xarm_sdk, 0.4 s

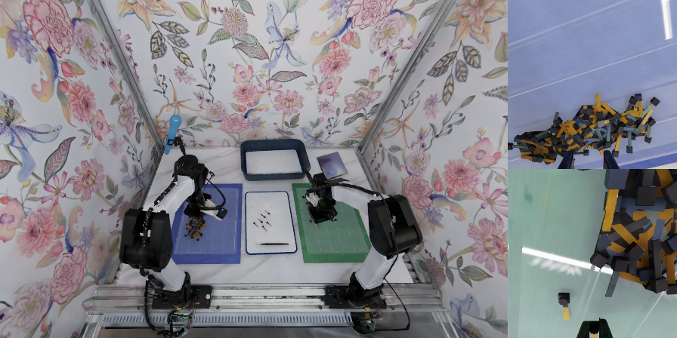R 283 -222 28, -2 -1 -100, 28 -96 0, 6. L 278 266 91, 0 0 -100, -94 33 0, 21. Camera -138 65 873, 64 -1 -76, 0 -100 1
right.set_servo_cartesian([283.4, -221.7, 28.3, 179.8, 1.5, 16.5])
right.set_gripper_position(55)
left.set_servo_cartesian([277.7, 265.7, 90.7, -179.9, -0.3, -109.2])
left.set_gripper_position(187)

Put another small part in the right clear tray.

right.set_servo_cartesian([284.6, -224.7, 24.6, 180.0, 1.4, 15.2])
right.set_gripper_position(14)
left.set_servo_cartesian([277.6, 265.8, 90.7, -179.9, -0.2, -109.1])
left.set_gripper_position(191)
